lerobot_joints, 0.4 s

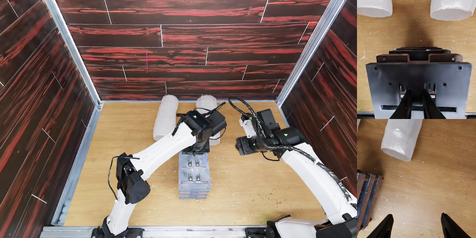R joints 20 74 75 -62 2 4, 294 -209 222, 46 12 -88, 25 -97 0, 62. L joints -53 118 126 -90 -14 -52, 279 0 207, 26 4 -97, 0 -100 -4, 12. Camera -111 57 890, 63 0 -78, 0 -100 -1
{"right_j1.pos": 19.5, "right_j2.pos": 74.3, "right_j3.pos": 75.0, "right_j4.pos": -61.8, "right_j5.pos": 1.9, "right_j6.pos": 3.9, "right_grip.pos": 70, "left_j1.pos": -52.9, "left_j2.pos": 118.3, "left_j3.pos": 126.2, "left_j4.pos": -90.3, "left_j5.pos": -13.6, "left_j6.pos": -52.0, "left_grip.pos": 14}

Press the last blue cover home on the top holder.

{"right_j1.pos": 19.5, "right_j2.pos": 74.3, "right_j3.pos": 75.0, "right_j4.pos": -61.8, "right_j5.pos": 1.9, "right_j6.pos": 3.9, "right_grip.pos": 70, "left_j1.pos": -52.9, "left_j2.pos": 117.8, "left_j3.pos": 125.0, "left_j4.pos": -88.8, "left_j5.pos": -14.4, "left_j6.pos": -51.4, "left_grip.pos": 0}
